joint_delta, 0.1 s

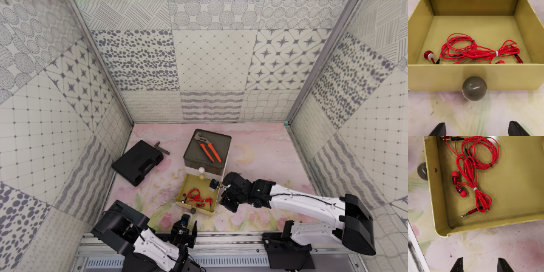R joints 60 75 50 -35 -3 -2, 149 -27 119, 18 45 -87, 89 -45 -4, 31. L joints -116 86 26 -47 -62 -109, 73 124 56, 84 -26 -48, -29 -96 0, 55. Camera -101 57 878, 64 0 -77, -1 -100 0

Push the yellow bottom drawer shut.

R485371426481541544506 L500500500500500500501
